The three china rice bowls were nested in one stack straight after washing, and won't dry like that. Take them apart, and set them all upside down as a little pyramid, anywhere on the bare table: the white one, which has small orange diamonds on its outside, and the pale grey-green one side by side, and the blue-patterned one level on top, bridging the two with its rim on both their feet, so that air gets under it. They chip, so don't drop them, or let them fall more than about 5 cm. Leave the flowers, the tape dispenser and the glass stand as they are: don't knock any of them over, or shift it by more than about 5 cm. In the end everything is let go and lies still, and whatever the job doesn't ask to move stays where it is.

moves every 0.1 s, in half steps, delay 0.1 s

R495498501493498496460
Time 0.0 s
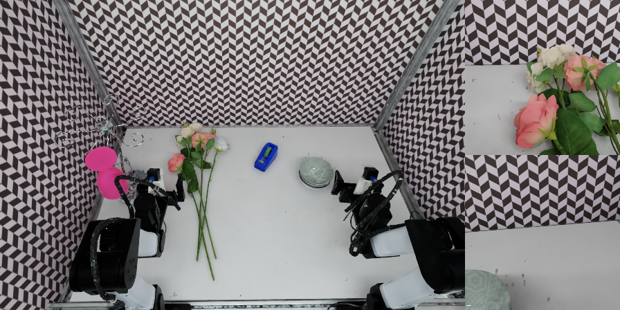C551 R597682377508508599600501492094 L443685377504513599600499497094

R489496503486496492460
R478488505472490481460
R469482509460486474472
R458494508444480464482
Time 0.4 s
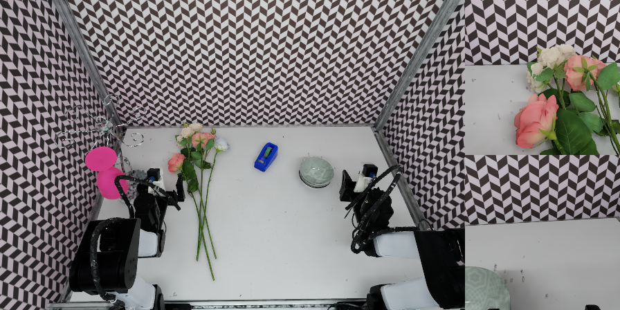C551 R596679378508513599600497493038 L443685377504513599600499497094

R455520501430478461495
R455546494419478456500
R455556485415478456500
R459552480417478455500
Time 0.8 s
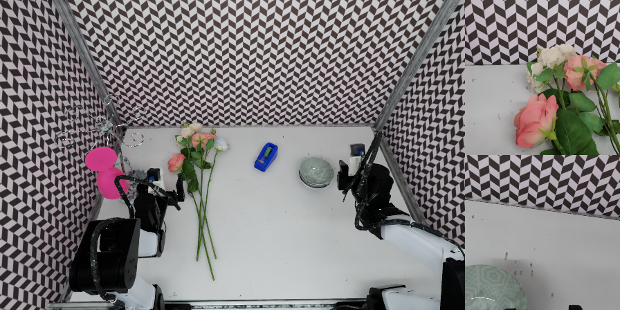C551 R588672382501534594598480506027 L443685377504513599600499497094

R466548479420480454500
R471550475421482453500
R473546472422482451500
R475540471424480452500
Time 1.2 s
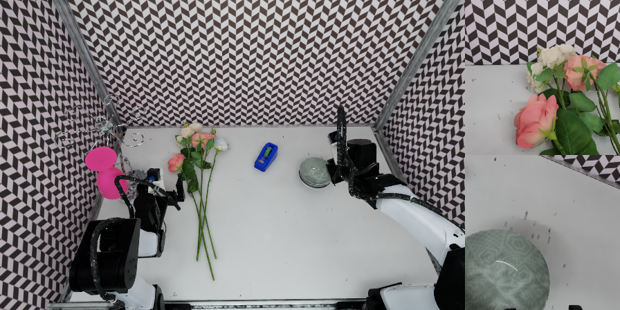C551 R580673384501563578591467526027 L443685377504513599600499497094

R479534469424480452500
R481532465427480451500
R480530463427480451500
R485528458432482454500
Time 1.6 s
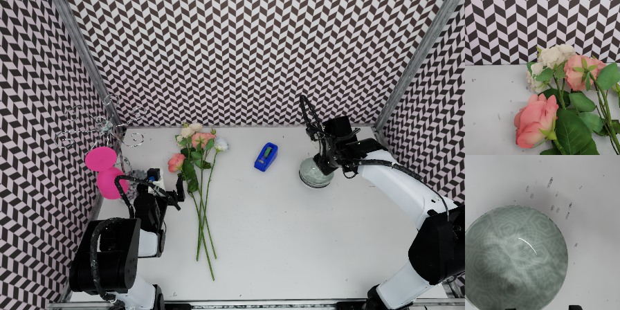C551 R573675386508583555580462546027 L443685377504513599600499497094

R492524458435484456500
R503522455447488464500
R510516457457490470500
R516512458468494479500
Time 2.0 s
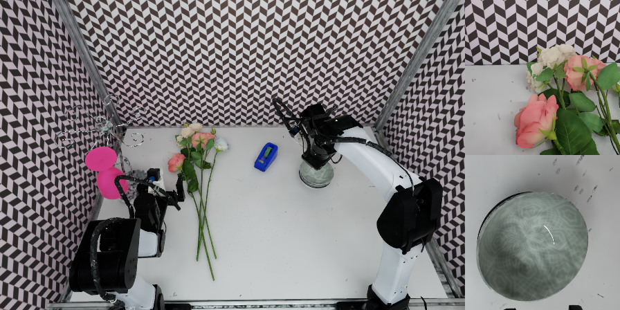C551 R569677386518592534570463561027 L443685377504513599600499497094

R515506467479496485500
R513504475486496489500
R509504482489496491500
R507504485492498490500
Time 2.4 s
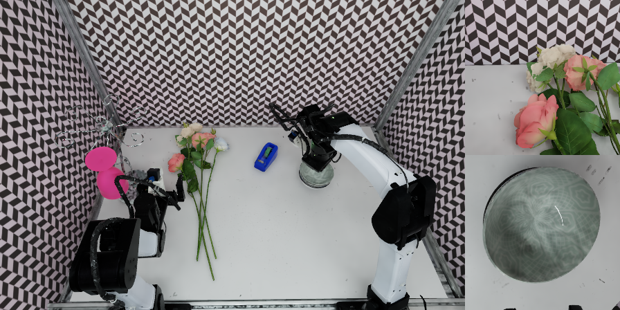C551 R570678383522594527567465565027 L443685377504513599600499497094

R504504489494498494500
R501504494496498495500
R502504497
hold
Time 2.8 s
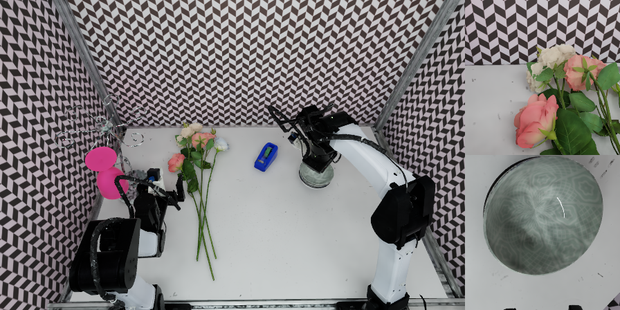C551 R570678382525594525566465567027 L443685377504513599600499497094

hold
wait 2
R486518496503500499500
R474534493504500498500
R461572488506500494500
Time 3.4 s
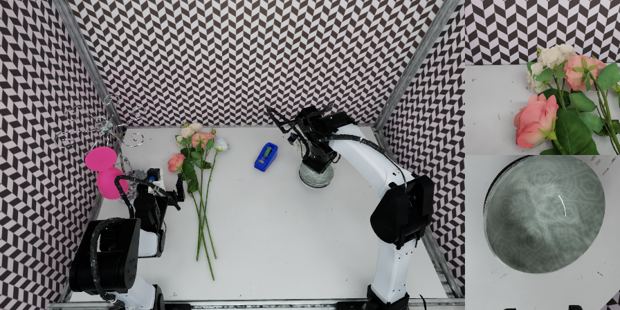C551 R570680381526593524564464568027 L443685377504513599600499497094

R454592491511504493500
R472590504514506497500
R491576523513508501500
R507554532514508504500
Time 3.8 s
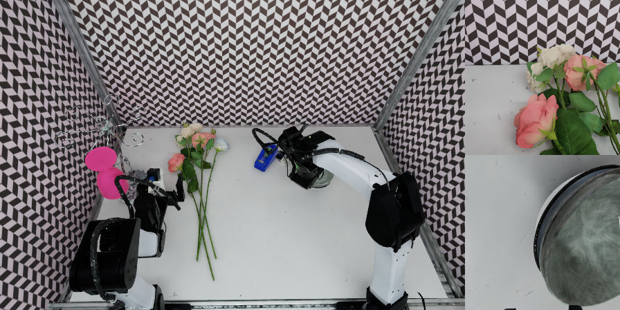C551 R563694377530592524560462570027 L443685377504513599600499497094

R513542533511508504500
R514526523510508503500
R511516516506506501500
R511510509
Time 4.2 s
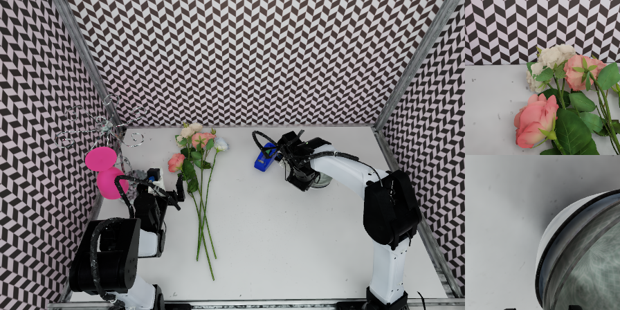C551 R563699380529592528561460568027 L443685377504513599600499497094

R510508506
R510510503
R511510502
R511510502
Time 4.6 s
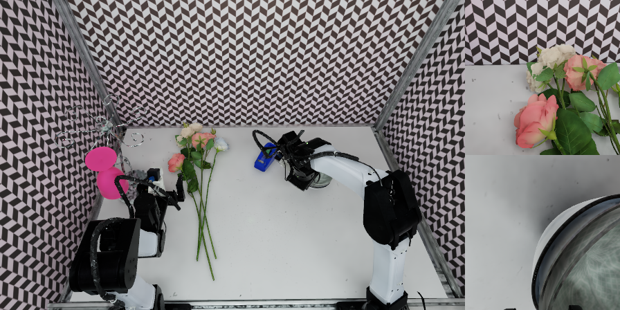C551 R563699381529591529562459567027 L443685377504513599600499497094

R509506501
R504502500
hold
hold
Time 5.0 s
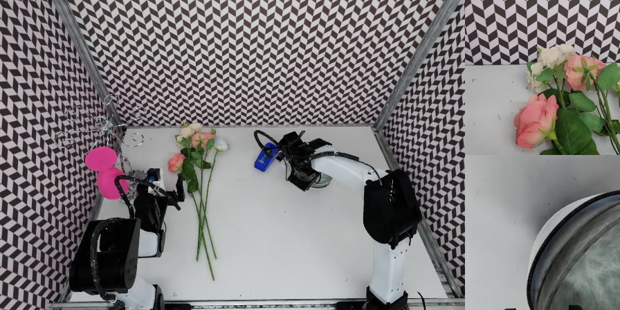C551 R565700381529591529563459566027 L443685377504513599600499497094

hold
hold
R498498499500500500473
R498498499500500500473
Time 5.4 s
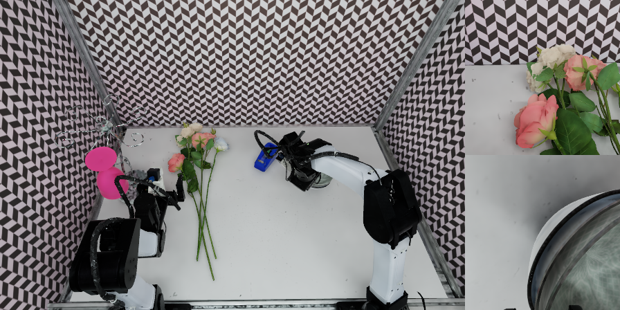C551 R565701381529591528563459566018 L443685377504513599600499497094

R498498499500500500491
R495500497
R495500497
R495502497
R495500497
R497500498
hold
hold
R496500500
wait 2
R497482501 L513496498498508496472
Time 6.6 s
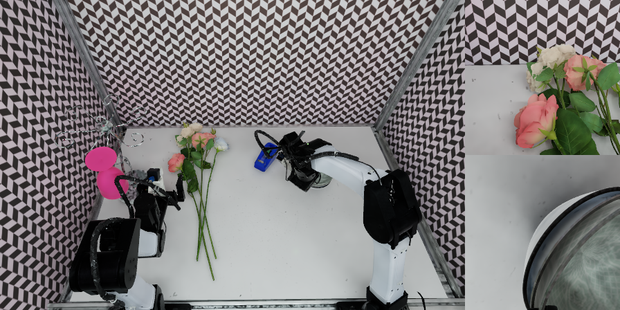C551 R565700381531591529563458565002 L443685377504513599600499497094

R497464501 L526494495495516492472
R497436501 L556484492490532482486
R499410502 L580472487488546474500
R490380501504500512499 L599466483484556469500
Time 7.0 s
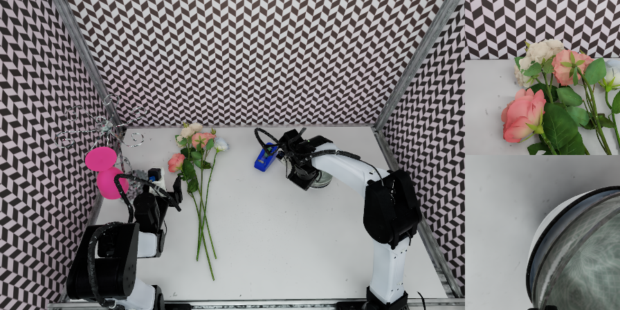C551 R564697381528592527564461567002 L446685376511516598599494490067

R481360496505502522499 L609470477478562466500
R467384485507504539499 L616478467472568465500
R456410476509508555499 L616482458469570463500
R449436469508508565499 L614480450469570463500
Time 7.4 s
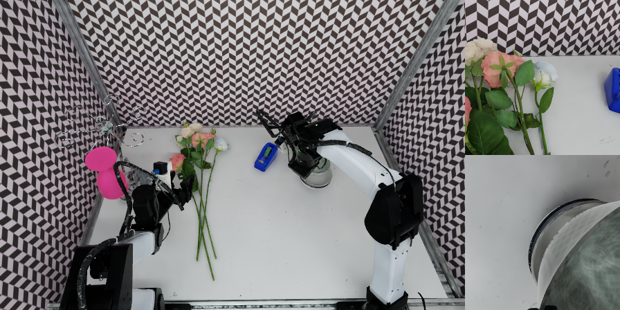C551 R558682381514595527568471567002 L460679374540519590591477464067

R440448471506508571499 L613474444469570463500
R429452483508506577499 L608468437469570463500
R423448489510506581499 L602462435471568464500
R418442488512502584499 L596458429469568465500
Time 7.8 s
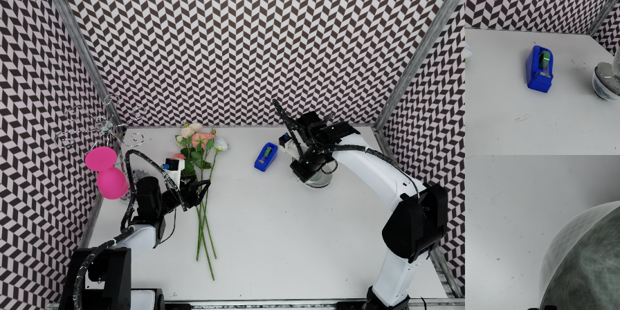C551 R551679373484596523576497564002 L476677367570521569569455444067

R417432487514500585499 L593458427469568465500
R416426485515498588499 L581462432469564470500
R416420485515496588499 L570470435470558473500
R420418478514492590499 L550476448476546478500
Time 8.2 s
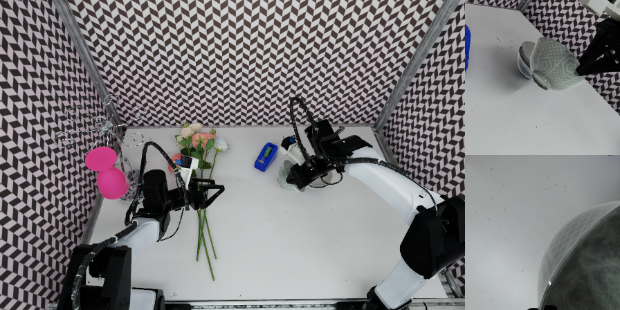C551 R541678366451585520573528562002 L489672359590516542542438434067

R422412474515488591499 L536480459481536484500
R427408466515484591499 L522480476490524489500
R430400458515482591499 L513478487500516493500
R440396457518480586499 L507482492500510496500
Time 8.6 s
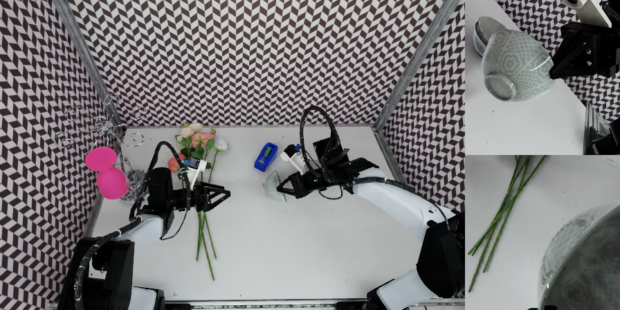C551 R533677358423562515557556560002 L494671353596512526527428436067

R447394456520478580499 L505486496502508497500
R459398468524480566499 L505486499504506498500
R467402478525482552499 L505486499504506498500
R475412487527486537499 L504488500504504498500
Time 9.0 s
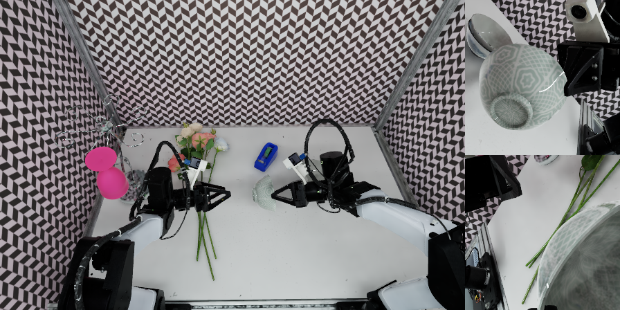C551 R528673351407535510534573560002 L494670353596511524525428436067

R483422494526490527499 L503492499
R488434497524494519500
R490444497522496513499
R492450498521496512499
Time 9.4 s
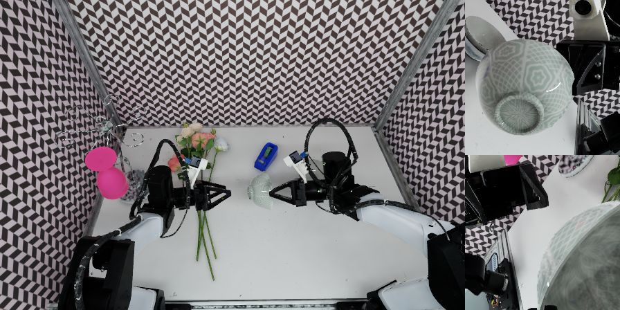C551 R526669350404527508526574562002 L495669352597510523523428434067

R493452496522496511499
R494458499520496510499
R496472500515498507499
R496486502510500503499
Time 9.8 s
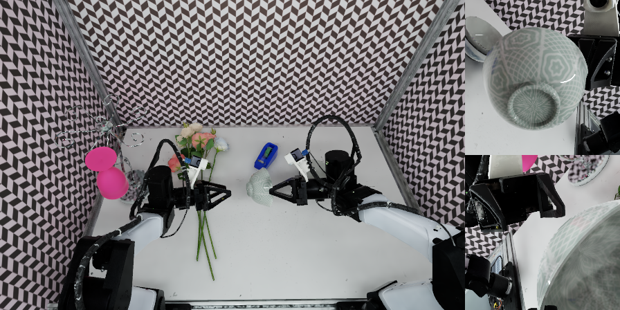C551 R525663349403522508522571567002 L495669352597510523523428434067

R498496503
hold
R501502503
R501504503
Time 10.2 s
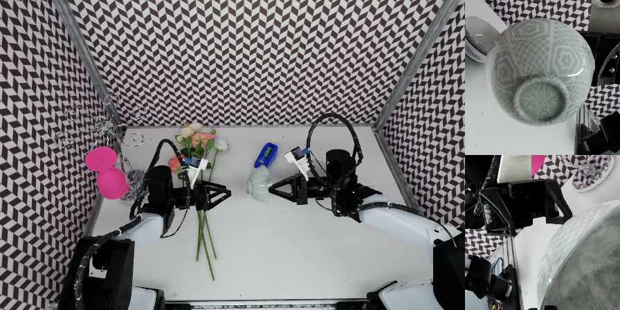C551 R525662350402520508520569569002 L495669352597510523523428434067

R501504503
R501504503
R501504503
R501504503
R501504503
R502504501
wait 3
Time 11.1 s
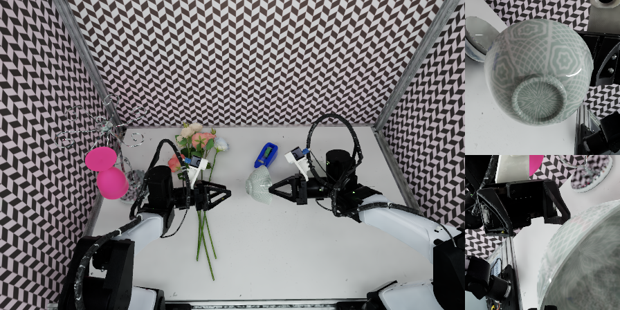C551 R525662350403521509521569569002 L495669352597510523523428434067

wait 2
L524502507501500503500
L546504516499502506500
L566508523498502508500
L567512528498498508500
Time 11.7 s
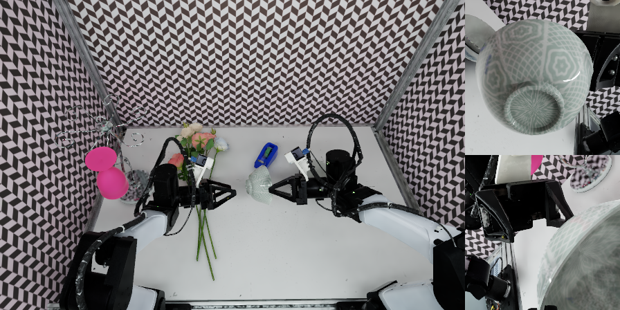C551 R525662350403521509521569569002 L500668353597511520522429433067

L553516525496494507500
L539516521497492505500
L519510516498492503500
L506502513500494500500
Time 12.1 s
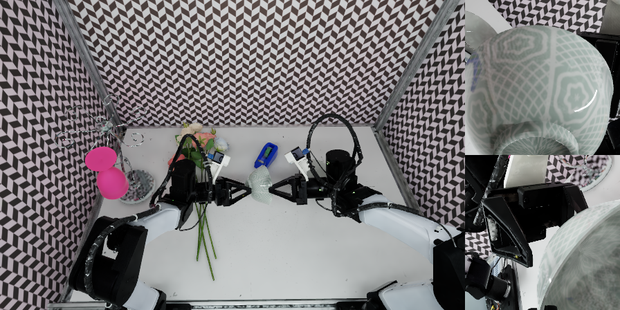C551 R525662350403521509521569569002 L509670355597514519523429434067

L499500509
L499498506
L499500506
L498500503
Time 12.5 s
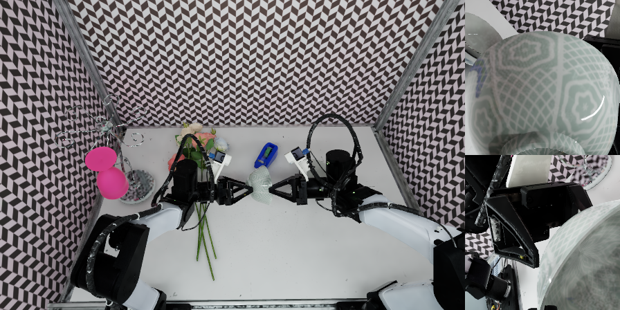C551 R525662350403521509521569569002 L510670357597515520524429434067

hold
L499500502502498501460
L499500502500498500460
L500502500499500502460
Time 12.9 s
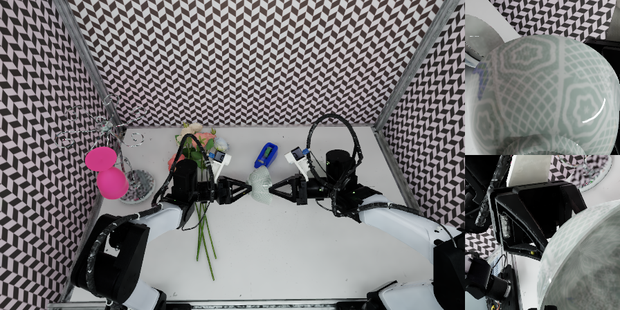C551 R525662350403521509521569569002 L510670357597514521525429434046

L498500499500500500460
L498500499500500500460
L500500500500500500460
hold
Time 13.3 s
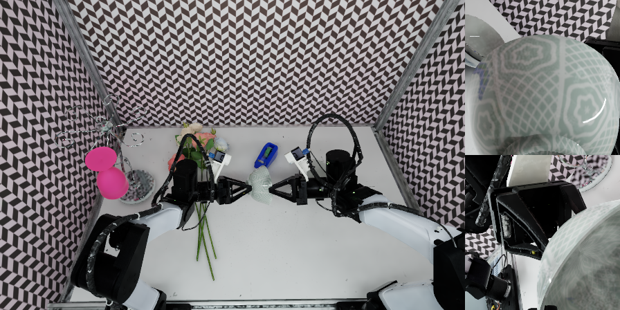C551 R525662350403521509521569569002 L510670357597514521525429434046

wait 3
R500500500500500500525
R500500500500498500525
R502500501500500500517
hold
R520500502
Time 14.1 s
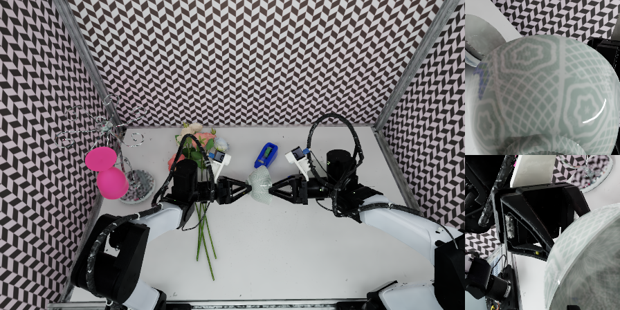C551 R525662349403521509521568570025 L510671357596515522526429435046

R538498502497500498500
R546508525496508479500 L494504494501502510490
R541518548497516463500 L487510490500504519490
R529530564497522447500 L480518483501508538490
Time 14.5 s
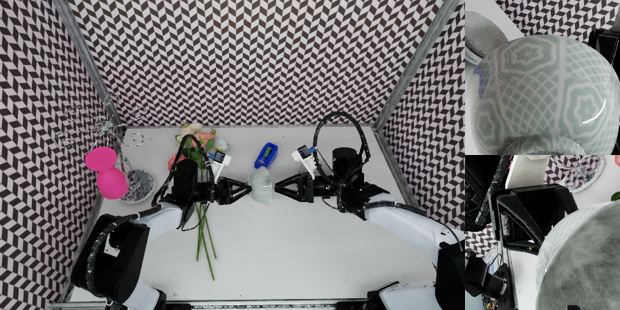C551 R529662351403522511523568570025 L510671357596516521526428435046

R528558570492526435500 L474518477504512551490
R537586567487528425500 L474526473504514563490
R544594559484528418500 L477544465501516573490
R551588547487524417500 L478564454494518580490
